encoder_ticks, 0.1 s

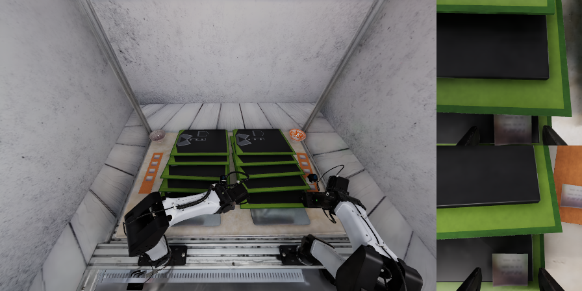R joints -27 62 33 -40 -12 -24, 223 -379 69, 43 1 -90, 0 -100 -1, 56. L joints -62 97 62 -43 -23 -59, 219 44 66, 43 3 -90, 0 -100 -3, 56. Camera -59 61 801, 66 0 -75, 0 -100 -1
1740,2749,2428,1597,1906,1770,56,1346,3149,2751,1553,1792,1381,56

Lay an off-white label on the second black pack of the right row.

1739,2745,2433,1594,1907,1769,57,1345,3146,2760,1550,1792,1382,57
